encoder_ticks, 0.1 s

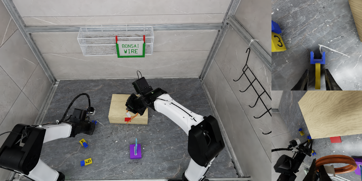R joints 34 98 82 -40 -18 64, 343 -20 193, 28 54 -79, -34 -71 -61, 7. L joints -14 92 36 -4 1 3, 329 215 20, 48 -15 -87, -29 -96 0, 32. Camera -129 -58 885, 65 0 -76, -1 -100 -1
2429,3162,2979,1593,1848,2782,7,1886,3093,2459,2000,2063,2081,32

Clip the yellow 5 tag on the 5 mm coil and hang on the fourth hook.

2429,3162,2979,1593,1848,2782,0,1886,3093,2464,2000,2062,2082,32
